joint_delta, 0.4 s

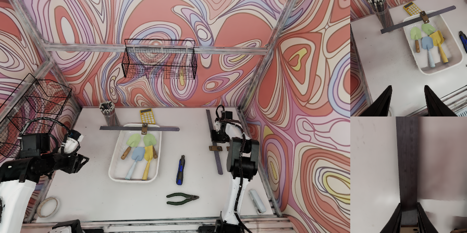R joints -10 127 96 -45 -10 -7, 475 -355 28, 25 14 -96, -1 -99 -14, 27. L joints 9 60 68 -65 18 25, 258 288 255, 56 -23 -80, -38 -92 1, 59. Camera -77 -74 910, 64 -4 -76, -3 -100 3

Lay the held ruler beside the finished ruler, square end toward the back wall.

R499500501500501501521 L500500500500500500501
